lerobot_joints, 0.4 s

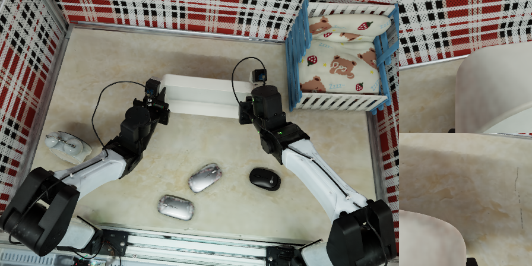R joints 28 95 66 -12 10 11, 432 -114 154, 74 18 -65, 21 -98 -4, 2. L joints -25 92 38 40 -13 0, 429 144 163, 95 -19 -23, -21 -97 -6, 3. Camera 36 7 919, 34 2 -94, 10 -100 2
{"right_j1.pos": 27.9, "right_j2.pos": 95.4, "right_j3.pos": 66.3, "right_j4.pos": -12.1, "right_j5.pos": 10.2, "right_j6.pos": 10.9, "right_grip.pos": 3, "left_j1.pos": -25.0, "left_j2.pos": 91.7, "left_j3.pos": 38.4, "left_j4.pos": 39.7, "left_j5.pos": -13.4, "left_j6.pos": 0.5, "left_grip.pos": 4}

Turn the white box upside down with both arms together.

{"right_j1.pos": 31.1, "right_j2.pos": 92.7, "right_j3.pos": 49.9, "right_j4.pos": 23.6, "right_j5.pos": 20.4, "right_j6.pos": 3.0, "right_grip.pos": 0, "left_j1.pos": -26.2, "left_j2.pos": 94.7, "left_j3.pos": 36.0, "left_j4.pos": 48.7, "left_j5.pos": -16.6, "left_j6.pos": 1.2, "left_grip.pos": 0}
